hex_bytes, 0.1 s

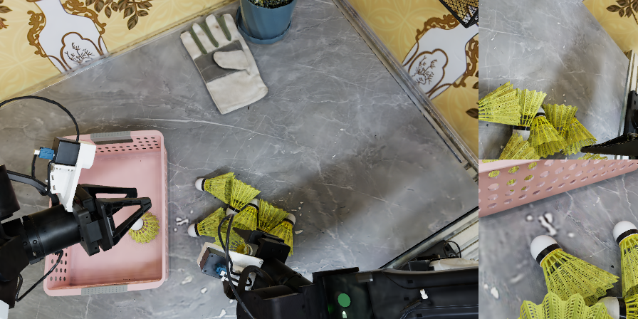R -9 640 57, -60 64 48, 38 -30 87, 63. L -154 527 119, 78 43 45, 61 -66 -44, 50. Camera 745, 0 95 33, 100 0 0

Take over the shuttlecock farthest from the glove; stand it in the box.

81781D7FA7E284E8DA5FC80080A8077F78127FF773
